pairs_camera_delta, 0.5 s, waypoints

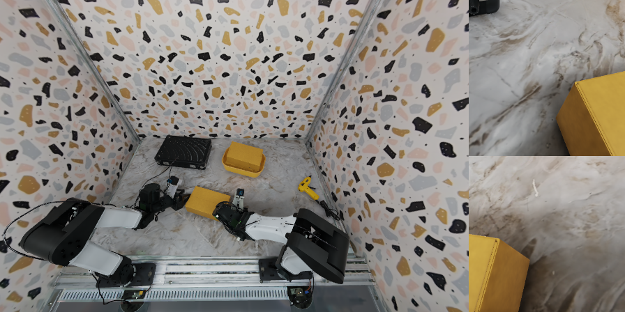R -2 247 770, -7 -6 100, 97 21 8, 52. L -242 187 808, 58 -16 80, 80 32 -51, 52. Camera 791, 2 -64 -77

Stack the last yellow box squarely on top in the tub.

R: position x=+39 y=-54 z=+9 rotation rx=+1.2 ry=-3.5 rz=+0.6 grip=+1 | L: position x=+59 y=-41 z=+10 rotation rx=-0.3 ry=+1.8 rz=+1.6 grip=+1
